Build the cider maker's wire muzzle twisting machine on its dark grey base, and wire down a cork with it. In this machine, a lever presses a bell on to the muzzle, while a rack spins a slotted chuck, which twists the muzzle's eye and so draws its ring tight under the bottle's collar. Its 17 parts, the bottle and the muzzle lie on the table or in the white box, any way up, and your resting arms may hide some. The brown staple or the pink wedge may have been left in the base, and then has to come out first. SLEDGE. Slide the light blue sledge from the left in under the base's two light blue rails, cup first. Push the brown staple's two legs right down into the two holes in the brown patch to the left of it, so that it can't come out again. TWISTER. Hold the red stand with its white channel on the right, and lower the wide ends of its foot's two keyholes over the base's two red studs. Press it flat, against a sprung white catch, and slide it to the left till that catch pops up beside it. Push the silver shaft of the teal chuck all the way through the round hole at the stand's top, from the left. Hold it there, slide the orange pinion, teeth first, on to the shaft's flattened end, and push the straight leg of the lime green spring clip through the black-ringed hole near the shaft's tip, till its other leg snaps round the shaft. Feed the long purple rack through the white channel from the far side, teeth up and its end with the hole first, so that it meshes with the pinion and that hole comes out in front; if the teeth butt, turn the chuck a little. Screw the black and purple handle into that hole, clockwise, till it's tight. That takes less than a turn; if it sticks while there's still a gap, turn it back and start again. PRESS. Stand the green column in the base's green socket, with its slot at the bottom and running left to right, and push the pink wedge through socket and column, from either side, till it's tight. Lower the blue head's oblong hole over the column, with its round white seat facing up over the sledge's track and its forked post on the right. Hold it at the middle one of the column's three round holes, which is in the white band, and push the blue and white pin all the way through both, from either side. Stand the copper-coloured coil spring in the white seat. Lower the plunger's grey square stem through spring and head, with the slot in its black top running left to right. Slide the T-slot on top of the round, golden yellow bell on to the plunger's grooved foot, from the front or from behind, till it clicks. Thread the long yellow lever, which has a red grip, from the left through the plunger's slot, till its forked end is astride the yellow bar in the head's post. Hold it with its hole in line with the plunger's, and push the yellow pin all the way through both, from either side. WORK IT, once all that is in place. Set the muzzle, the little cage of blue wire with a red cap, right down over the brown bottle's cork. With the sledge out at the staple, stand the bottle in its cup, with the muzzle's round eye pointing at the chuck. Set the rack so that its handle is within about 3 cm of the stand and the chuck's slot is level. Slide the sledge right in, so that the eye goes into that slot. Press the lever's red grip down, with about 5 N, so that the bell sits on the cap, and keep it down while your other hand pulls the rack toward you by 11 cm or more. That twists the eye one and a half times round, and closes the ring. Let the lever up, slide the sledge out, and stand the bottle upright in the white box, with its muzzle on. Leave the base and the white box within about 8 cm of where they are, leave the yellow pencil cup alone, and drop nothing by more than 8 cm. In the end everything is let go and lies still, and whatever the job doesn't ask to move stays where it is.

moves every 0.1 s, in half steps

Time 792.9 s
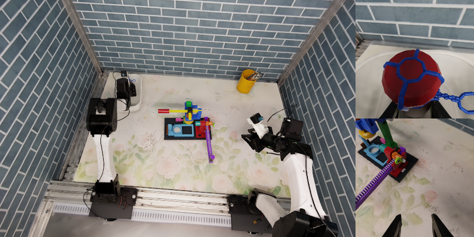C561 R576690334455566560580500560040 L425725431491546588600501510039

L499508494
L500506496
L500506496
L500506496
L500506496
L500506496
L500506496
L500506496
L500506496
L500506496
L500506496
L500504498
L500502500500500500490
L500502500500500500514
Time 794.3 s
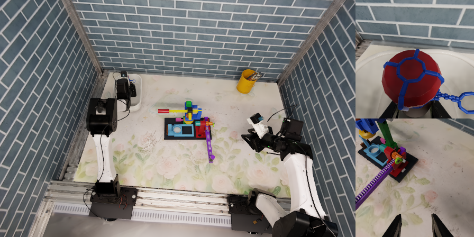C561 R576690334455566560580500560040 L425725431491546588600501510041

L500502500500500500506
hold
L500496502
L500496504
L500496504
L500496504
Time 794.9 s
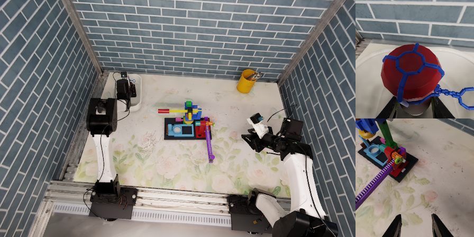C561 R576690334455566560580500560040 L424726431491546588600501510045

L500496504500500500513
L500496502500500500513
L500496504502500500508
L500496504
L500494504
L500494504
L500494504
L500494504
L499488494
L501484484
L503476464
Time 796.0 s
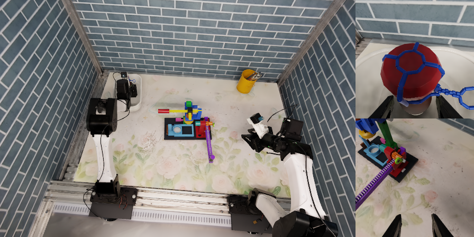C561 R576690334455566560580500560040 L424727430491547588600501510058

L503466446500500500500
L507432437500500500500
L509398441
L509378445
L509378445
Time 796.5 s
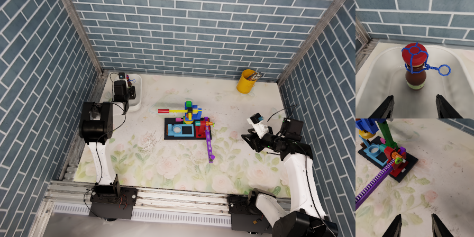C561 R576690334455566560580500560040 L425714420491547588600501509058

L508394449
L506408449
L506426451494498499500
L506436455494498499500
L503460466
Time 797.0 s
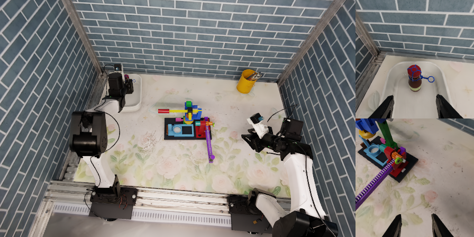C561 R576690334455566560580500560040 L427695414492545589600501508058

L502480474
L498492482
L499494484
L499490488
L499488488
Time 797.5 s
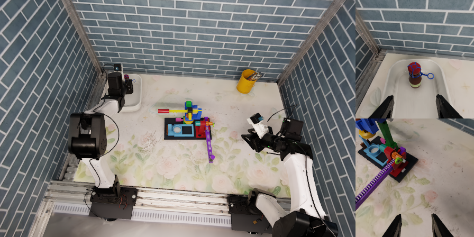C561 R576690334455566560580500560040 L427695413492547588600501508058

L499486490
L499488492
L499496494
L500508496
L502512496
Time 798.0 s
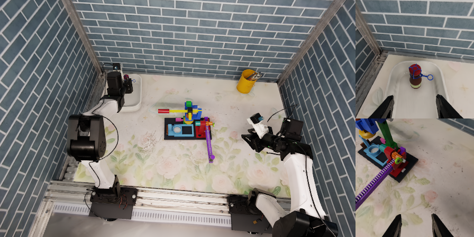C561 R576690334455566560580500560040 L427693412491546588600501509058

L502510498
L500506500
hold
hold
hold
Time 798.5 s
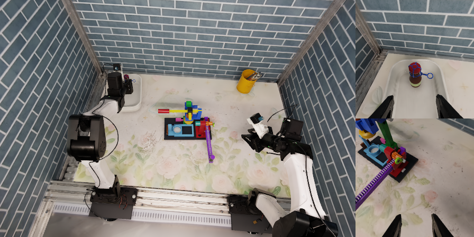C561 R576690334455566560580500560040 L427693411491546588600501509058

hold
hold
hold
hold
hold
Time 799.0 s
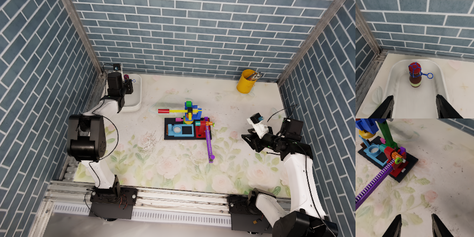C561 R576690334455566560580500560040 L427693411491546588600501509058

hold
hold
hold
hold
hold
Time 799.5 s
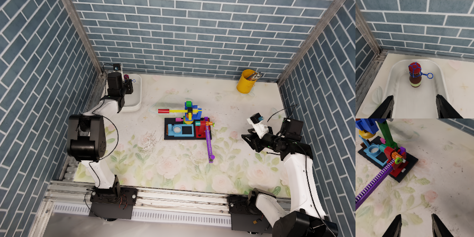C561 R576690334455566560580500560040 L427693411491546588600501509058

done
